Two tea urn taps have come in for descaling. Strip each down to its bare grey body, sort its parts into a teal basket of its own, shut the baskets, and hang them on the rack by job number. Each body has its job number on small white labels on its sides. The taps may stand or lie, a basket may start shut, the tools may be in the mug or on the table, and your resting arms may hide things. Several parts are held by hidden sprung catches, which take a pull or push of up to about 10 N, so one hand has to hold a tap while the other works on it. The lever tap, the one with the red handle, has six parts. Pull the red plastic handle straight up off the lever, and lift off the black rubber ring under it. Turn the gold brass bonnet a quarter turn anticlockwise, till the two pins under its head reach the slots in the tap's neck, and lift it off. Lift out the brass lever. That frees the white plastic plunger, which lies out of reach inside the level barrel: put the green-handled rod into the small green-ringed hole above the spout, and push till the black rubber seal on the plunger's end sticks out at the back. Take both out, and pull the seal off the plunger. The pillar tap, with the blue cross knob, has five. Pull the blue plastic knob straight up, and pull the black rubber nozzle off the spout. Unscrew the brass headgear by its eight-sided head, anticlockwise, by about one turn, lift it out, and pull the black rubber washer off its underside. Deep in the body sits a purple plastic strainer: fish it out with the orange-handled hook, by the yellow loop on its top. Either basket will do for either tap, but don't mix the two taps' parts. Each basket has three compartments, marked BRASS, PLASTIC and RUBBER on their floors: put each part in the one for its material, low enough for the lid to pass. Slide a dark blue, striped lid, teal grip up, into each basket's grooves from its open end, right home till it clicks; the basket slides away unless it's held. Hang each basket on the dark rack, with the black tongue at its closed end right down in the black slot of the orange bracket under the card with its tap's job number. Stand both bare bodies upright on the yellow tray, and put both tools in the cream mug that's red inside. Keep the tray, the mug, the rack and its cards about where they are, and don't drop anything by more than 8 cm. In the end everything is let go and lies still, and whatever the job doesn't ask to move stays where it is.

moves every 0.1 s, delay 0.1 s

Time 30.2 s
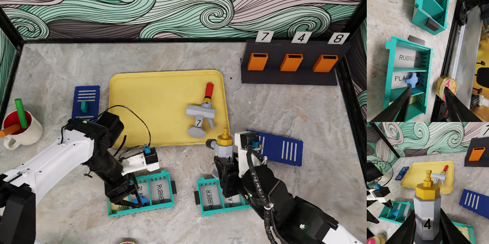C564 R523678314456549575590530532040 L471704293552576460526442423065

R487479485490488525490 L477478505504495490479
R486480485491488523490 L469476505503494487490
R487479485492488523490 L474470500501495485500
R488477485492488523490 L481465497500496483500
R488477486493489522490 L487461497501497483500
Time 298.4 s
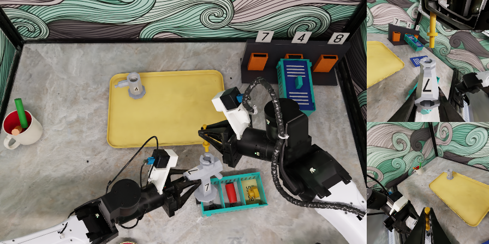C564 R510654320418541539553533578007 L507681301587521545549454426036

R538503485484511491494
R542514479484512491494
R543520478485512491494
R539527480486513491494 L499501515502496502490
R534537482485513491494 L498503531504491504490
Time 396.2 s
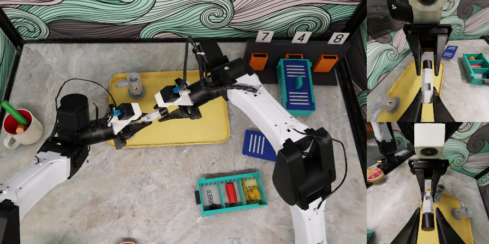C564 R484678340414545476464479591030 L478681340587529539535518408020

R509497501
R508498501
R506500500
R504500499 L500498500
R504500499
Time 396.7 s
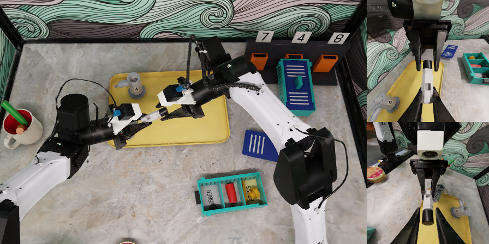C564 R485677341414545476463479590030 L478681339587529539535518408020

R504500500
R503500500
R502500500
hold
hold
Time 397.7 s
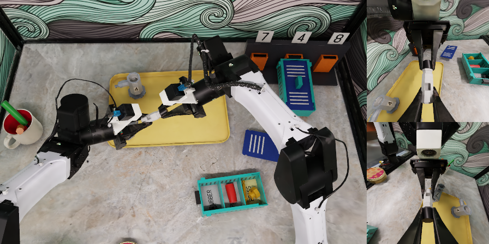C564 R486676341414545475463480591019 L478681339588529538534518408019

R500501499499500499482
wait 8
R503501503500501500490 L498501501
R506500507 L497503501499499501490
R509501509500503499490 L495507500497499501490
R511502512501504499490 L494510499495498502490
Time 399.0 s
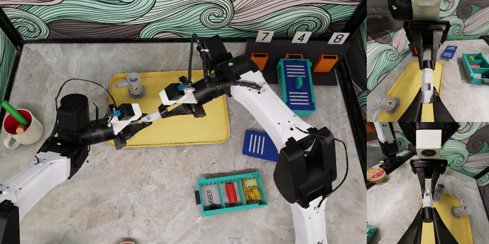C564 R486676341414545475463480591019 L478681339588529539535518408019

R513502513501505499490 L493513498494498502490
R513503512501505499490 L493513498494498502490
R514504513501505498490 L492515499493497503490
R515505515501505497490 L491517499493496503490
R517505516502506496490 L489519500492495504490
R518506518503507495490 L488522500491494504490
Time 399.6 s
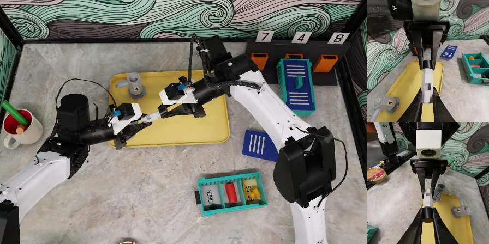C564 R486677341414544475463480591019 L478681339588529539535518408019

R518506519503507495490 L487522500491494505490
R518506518503507495490 L488522500491494504490
R518506518503507495490 L488522499491495504490
R518506518503507495490 L488522499491495504490
R518506518503507495490 L488522499491495504490
R518506518503507495490 L488522499491495504490
R518506518503507495490 L488522499490495504490
R518506518503507495490 L488522499491495504490
R518507518503507495490 L488522499491495504490
R514505514502505496490 L491517499493496503490
R511504511502504497490 L493514499494497503490
R509503509502503498490 L495511499495498502490
R509503509502503498490 L495511500495498502490
R507502507501503498490 L496509499496498502490
R505501505501502499490 L498506499498499501490
R503500503 L499504499499500501490
R501500501501501500490 L501501499500501500490
R500499500 L501500499
L501500499500501500514
L501500499500501500512
L501500499500501500510
R500497501 L501501499
R500496502 L501502499
R500494502503500501490 L500502499
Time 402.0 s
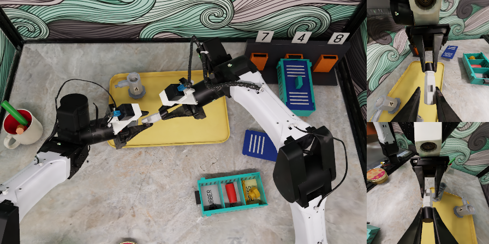C564 R486678341414545474464483592019 L478681340588528539534520408031

R500493502503499501490 L500502499
R500493501503499501490 L500502498
R500493501503499501490 L501502498
R500495501 L501503498
R500495500 L500502499
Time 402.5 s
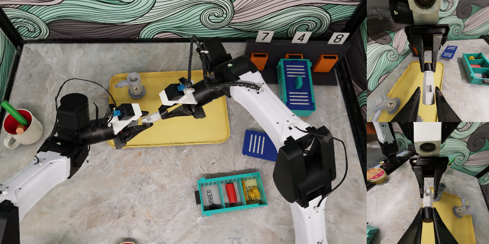C564 R486678341414544475464482591019 L478681339588529538534519408031

R501497500
hold
hold
hold
hold
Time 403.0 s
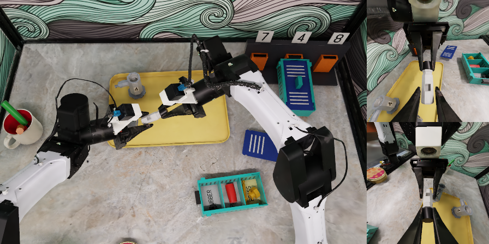C564 R486677341414544475463480591019 L478681339588529538534519408031

L500501500500500500469
L500501500500500500469
L500501500500500500481
L500501501500500500481
L500501500500500500481
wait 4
R505499505500502500490 L497504500499499501490
R509499509500503500490 L495507500497498501490
R513501513501505499490 L492512500495497502490
R516503516501506498490 L490517500493495503490
R518504518501507497490 L488520500491494503490
R519504519502507497490 L487522500491494504490
R520505520502508496490 L485524500490493504490
R522507522502508495490 L484527501489492505490
R523508523503509494490 L483530501487491506490
R525508525503509494490 L481532501486491506490
R525509526503510493490 L480533500486490506490
R525509525503510493490 L481533500486491506490
R525509525503509493490 L481533500486491506490
R525509525503509493490 L481533500486491506490
R525509525503509493490 L481533500486491506490
R525509525503509493490 L481533500486491506490
R525509525503509493490 L481533500486491506490
R525509525503510493490 L481533499486491506490
R525509525503510493490 L481533499486491506490
R520507520502507495490 L485526499489493505490
R515505515502506496490 L488521499491494504490
R512504512502505497490 L491516499493496503490
R512504512502505497490 L491516499493495503490
R510503510501504497490 L492513500494496503490
R507502508501503498490 L494511500495497502490
R506501506 L496508500497497502490
R504501504501502499490 L497506500498498501490
R502500502500501500490 L499503500499499501490
R500499500 L500501500500500500490
L500500500
L500500500500500500514
L500501500500500500512
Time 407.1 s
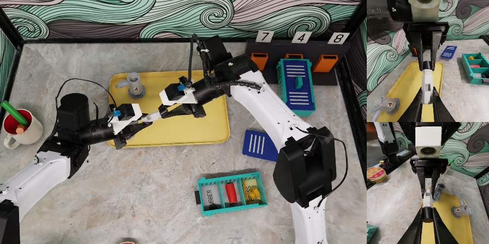C564 R486677341414545475463480591019 L478681339588529538534519408020

L500501500499500500510
hold
R499504500
R499505500
R499504500
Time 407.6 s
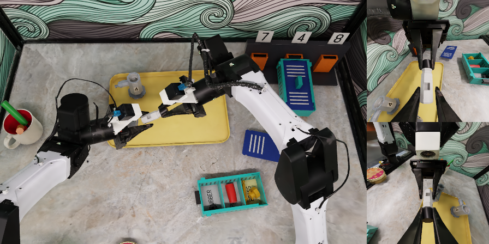C564 R486676341414545476464480591019 L478681339588529538534519408031

R500503500
R500502500
R500502500
R500502500
hold
R500502500
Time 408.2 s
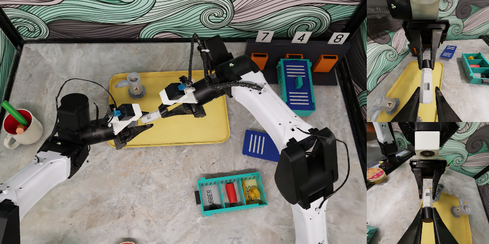C564 R486676341414545476464480591019 L478681339588529538533519408031

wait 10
L500500500500500500469
L500500500500500500469
L500500499500500500481
L500500499500500500481
L500500499500500500481
hold
hold
hold
hold
R507502508500501500490 L495507499497498501490
R514503515501504499490 L491513499494496502490
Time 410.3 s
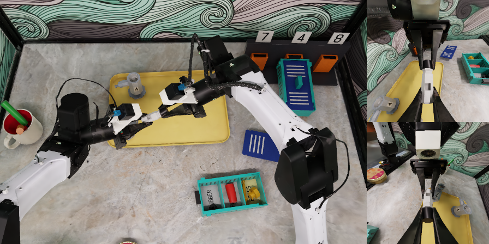C564 R486676341414545476464481591019 L478681339588529538534519408020

R514503514501504499490 L491514499494497502490
R519505517501506497490 L488520498491495503490
R523506521502507496490 L484525498489493504490
R526508524502508495490 L482530498487492505490
R528508526503509494490 L480533499486491506490
R529507526503509494490 L480532499486491506490
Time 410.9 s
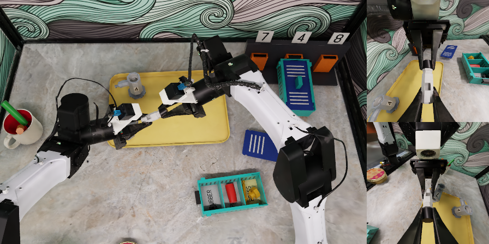C564 R486677341414544475463481591019 L478681339588530538534518408019

R530507527504510493490 L479534499486491506490
R532508529505511492490 L477536499485490507490
R532508529505511492490 L477536499485490507490
R533508530505511492490 L476538499484489507490
R535509532506512491490 L475540498483489508490
R536509533506513491490 L473543498482488508490
R536509533506513491490 L473543498482488508490
R536510533506513491490 L473543498482488508490
R536510533506512491490 L473543498482488508490
R536509533506513491490 L473543498482488508490
R536509533506513491490 L474543498482488508490
R536509533506513491490 L474543498482488508490
R536509533506513491490 L473543498482488508490
R536509533506512491490 L473543498482488508490
R536509533506513491490 L474543498482488508490
R530507527505510492490 L479535498486490506490
R523505521504508494490 L484527498489493505490
R518503517504506495490 L487520498492494504490
R515502513503505496490 L490516498494496503490
R512501511503504497490 L492513499495497502490
R512501511503504497490 L492513499495496502490
R510500508503503497490 L494509499497497502490
R508500506503503498490 L496507499498498501490
R506499505502502498490 L497504499499499501490
R504499503502501499490 L499502499500499500490
R502498501 L500499499501500500490
R500497499502500500490 L502497499502501499490
R500497500 L502497499502501499514
R500497500 L501497500502501499512
R500497500 L501497500502500499510
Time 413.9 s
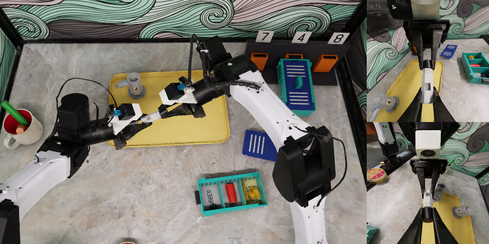C564 R486677341414544474463482591019 L478682339587530538534517408025

R500497499 L500497500
R500496499 L500498500
R500496499
R500496499
R500496499
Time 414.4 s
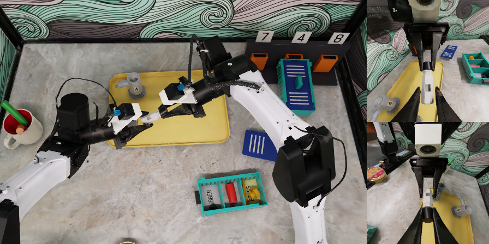C564 R486677341414545475463481591019 L478681340588529538534519408031

R500496498
R500496498
R500497498
R500496498
R500496498
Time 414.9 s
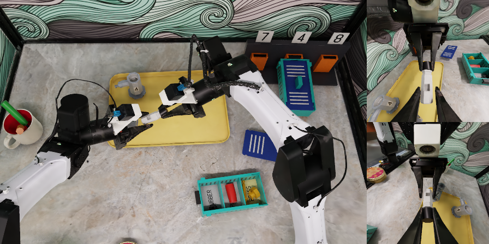C564 R486678341414545475463481591019 L478681339588529538534518408031

R500496499
R500497499
hold
hold
hold
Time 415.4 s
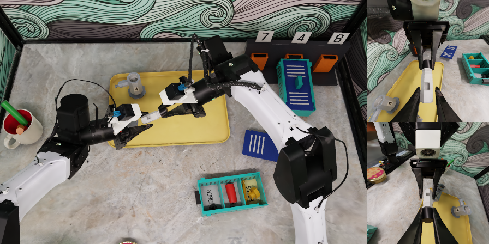C564 R486676341414545475463480591019 L478681339588529538534519408031

hold
L500500501500500501469
L500500501500500501469
L500500500500500500481
L500500500500500500481
L500500500500500500481
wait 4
R502500501500500500514
R504499502500500500507
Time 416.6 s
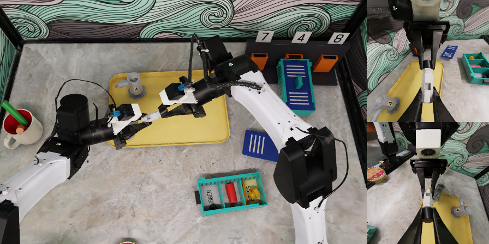C564 R486676341414545475463480591019 L478681339588529539534519408020

R504499501500500500505
R504499501
R504499501
R503499501
R503499501
R503499501
R503499501
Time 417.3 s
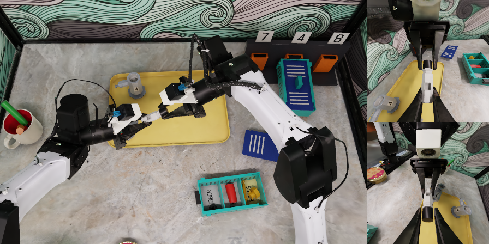C564 R486676341414545475463480591026 L478681339588529539534519408020

R502499501
hold
hold
R499498500
hold
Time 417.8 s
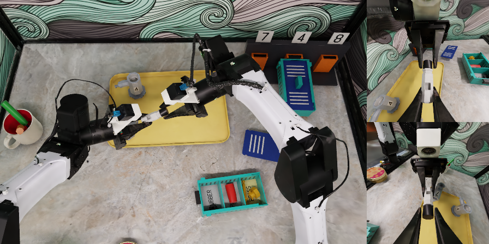C564 R487676341414545475464480591026 L478681339588529539534519408020

hold
hold
R499499500500500500475
R499500500500500500475
R500500500500500500483
R500500500500500500483
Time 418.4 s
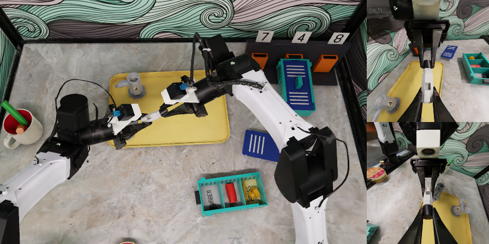C564 R487676341414545475464480591018 L478681339588529539534519408020

R500500500500500500483
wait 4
R504500504500501500490 L498503500499500501490
R508500508500503500490 L495505500498499501490
R511502512501504499490 L493510500496498502490
R513503514501505498490 L492513499494497502490
R515504516502505498490 L490517499493496503490
R515504516502505498490 L490517499492496503490
R515505516502505497490 L490519499492496503490
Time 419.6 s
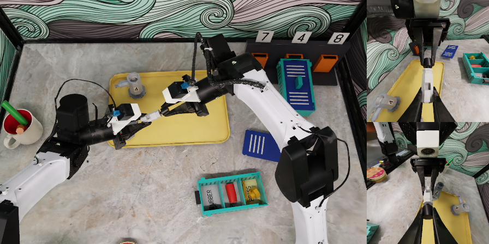C564 R489676343414545477465480592018 L477682340587530540536518408020

R509506511502504496490 L493517498493497503490
R505507507502503496490 L493516498493497503490
R505509506502502495490 L493517499493497503490
R505508506502502496490 L493516499494497503490
R504507505501502496490 L495514499495498503490
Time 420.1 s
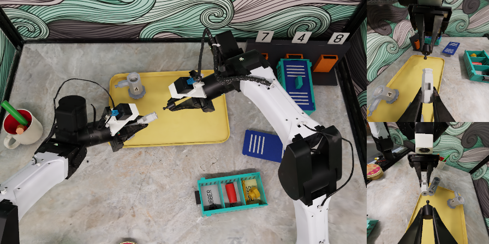C564 R492677346414547481468479593018 L475685340585534541539513409020

R504507504501502497490 L496512498496498502490
R503506504500502498490 L497510498497499502490
R503506504 L497509499497499501490
R503506503 L498508499
R503505503 L498508499
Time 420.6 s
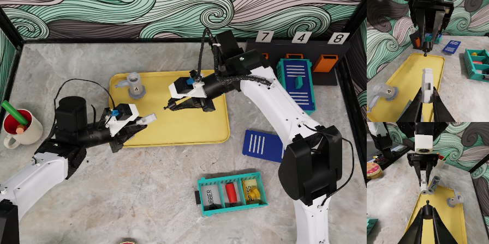C564 R492677347414548482469479593018 L474686339584536541540512409020

R502505502 L498507499
R501504500 L499506499
R500503500 L499505500
L500504500
L500503500
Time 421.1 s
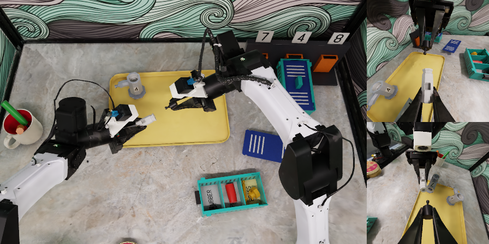C564 R493678347415549483469479593018 L474688339583537541540511409020

hold
hold
hold
R511492497505504499490 L505496489497494502490
R523483494509508499490 L510491479495488505490
R523480495510508499490 L509488479495488504490
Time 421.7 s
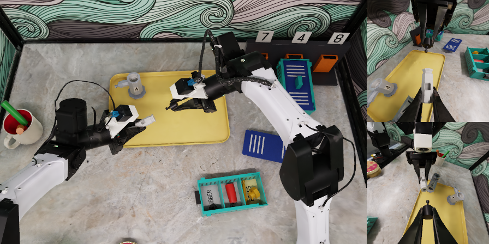C564 R494680346415551484471480594018 L474689338581540543543509410020

R525467500515509501490 L514483479495485504490
R526467501517510501490 L513489481493480505490
R522481499511508500490 L510497484492482504490
R524478500513510499490 L511497483492481504490
R526476501514511499490 L511498485491477505490
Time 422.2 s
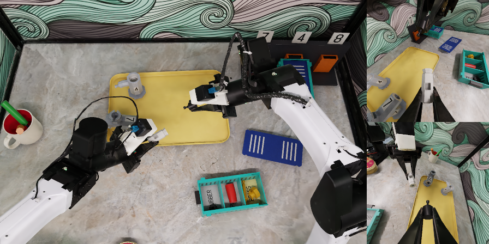C564 R506670343414552501482467593018 L482685327572548550553508416020

R522482500511509499490 L509498488493480504490
R525475501514510500490 L513494487494479504490
R527474501515511500490 L513491491494475504490
R523483500511509499490 L512486494497479502490
R513485504509506499490 L516486493497477501490
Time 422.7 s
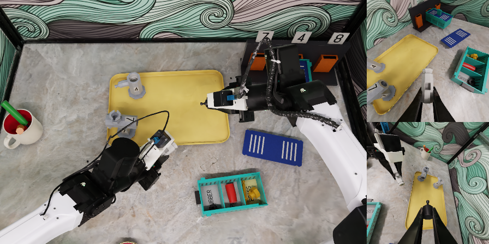C564 R516663341416551519493455589018 L489689317557561555566505425020

R503492506506502500490 L516493493495474503490
R500500506 L523496488493472505490
R500501505 L526496485493471505490
R500501505 L522497488493468505490
R500501505 L520500487494467506490
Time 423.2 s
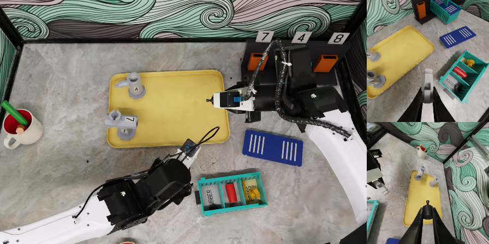C564 R518660341417550524496451587018 L502690310539571559581505441020

R500501504 L519503487494467506490
R500501503 L518505485494468507490
R500502502 L516507486493469508490
R500502501 L515508486493470509490
R500502501 L503504491496477507490
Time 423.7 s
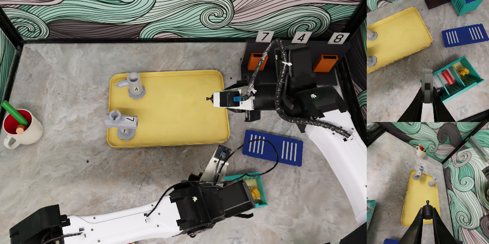C564 R518659342417550526496449586018 L518694303514580558595507468020

R500502501 L499505491497479508490
L497504492498481509490
L505504493498482508490
L500503493499487507490
L494503493499489508490
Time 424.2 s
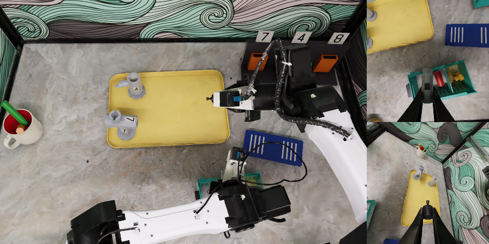C564 R518660342417550526496449586018 L526698301498585553599509489020

L493501495499490508490
L498501496499491506490
L497503494499492507490
L495503493498493507490
L496502493498494507490
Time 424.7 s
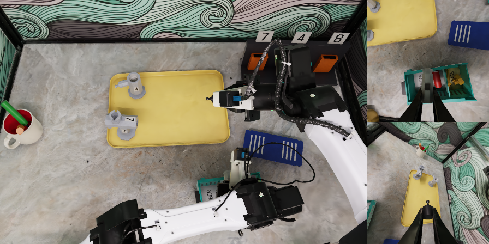C564 R518660342417550525496450586018 L529701301490586550599512499020

L496502493498494507490
L495502492498494507490
L492501492499496507490
L488499492499497506490
L487497493500498506490
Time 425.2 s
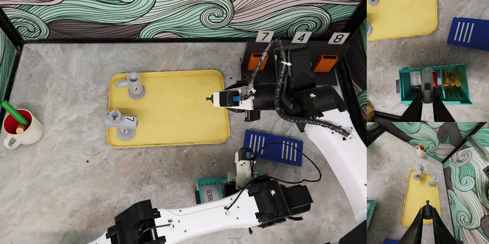C564 R518660342417550525496450586018 L531703301485587547599514505020

L489496494500499505490
L490496495500499505490
L490496495500499505490
L492496496501499504490
L495497497
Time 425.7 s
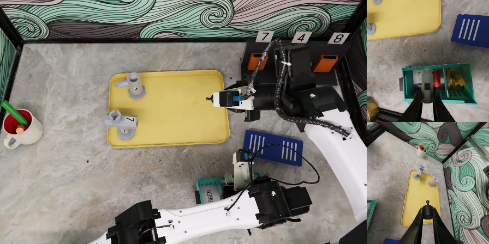C564 R518660342417550525496450586018 L530703300482587546598517506020

L497498499
L499498502
L500498503
L500499503
L500501503
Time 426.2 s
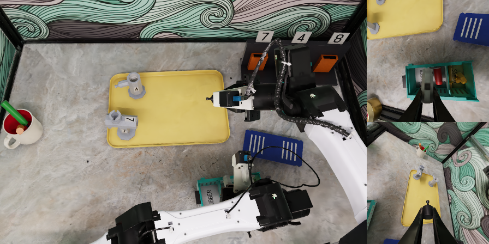C564 R518660342417550525496450586018 L529702298481587546598518506020

L499502502
L500502502
L500502501
L500502501
hold
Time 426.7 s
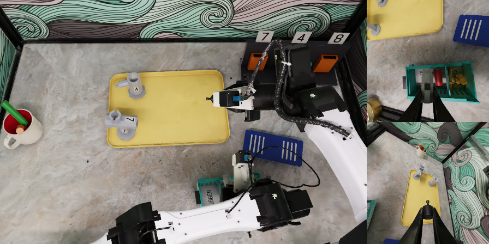C564 R518660342417550525496450586018 L529702299481586547598519506020

hold
hold
L501502497500501498490
L502504493500501497490
L502503493500501497490
L506493494500501494490
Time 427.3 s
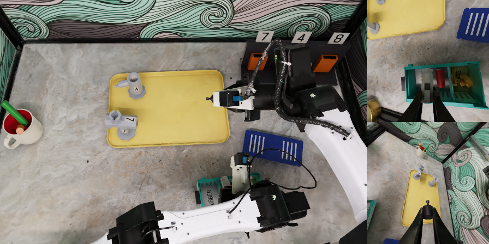C564 R518660342417550525496450586018 L527706298478586547597522506020

L507495496501501493490
L505500497500500494490
L504502497500500495490
L507496497501500494490
L506496498500500494490
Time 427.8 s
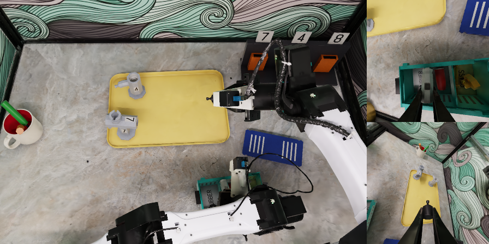C564 R518660342417550525496450586018 L528710298479586547598521506020

L505497497500500494490
L504498497500500495490
L503498497500500496490
L504496497500500496490
L504499497500500496490
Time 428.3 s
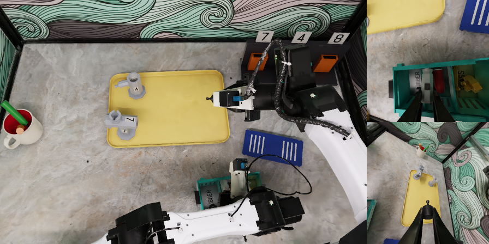C564 R518660342417550525496450586018 L528713298480585548598520506020

L504500497499500495490
L504500496499500495490
L504500496498500496490
L504500496498500496490
L504500496498500496490
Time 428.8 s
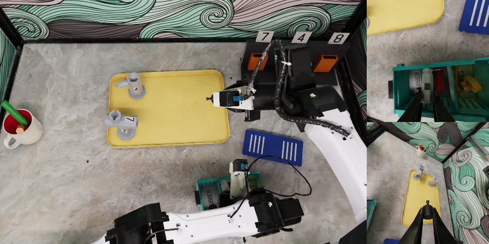C564 R518660342417550525496450586018 L528713298481585549598519505020

L504500496498500496514
L504500496498500497507
L503500496498500497505
L501497497
L501496498
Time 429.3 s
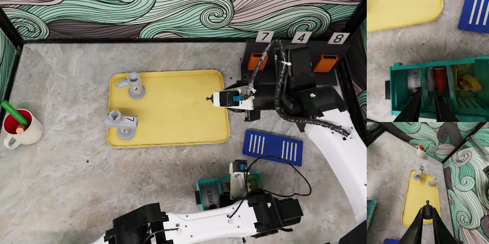C564 R518660342417550525496450586018 L529714298482586548598517505026

L502493499
L501493500
L502493500
L501493500
L501494500
L501496500
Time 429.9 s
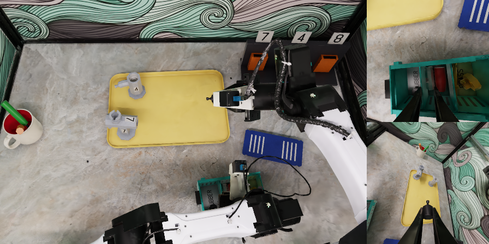C564 R518660342417550525496450586018 L529714297483587547599516505026

hold
hold
hold
hold
L498500501
